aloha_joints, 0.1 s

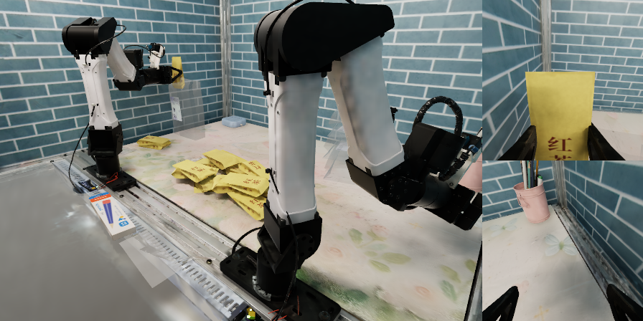R joints -32 86 22 42 -15 0, 347 -468 96, 89 -26 -37, -31 -95 -10, 92. L joints 41 90 44 49 39 -6, 400 507 262, 100 3 5, 3 -100 6, 51. Camera -292 -502 377, 67 63 -39, 68 -73 0
[0.717, 1.571, 0.772, 0.862, 0.682, -0.099, 0.56, -0.554, 1.505, 0.382, 0.740, -0.260, 0.008, 1.00]

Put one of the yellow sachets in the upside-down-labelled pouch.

[0.720, 1.562, 0.772, 0.900, 0.703, -0.095, 0.42, -0.554, 1.505, 0.382, 0.740, -0.260, 0.008, 1.00]
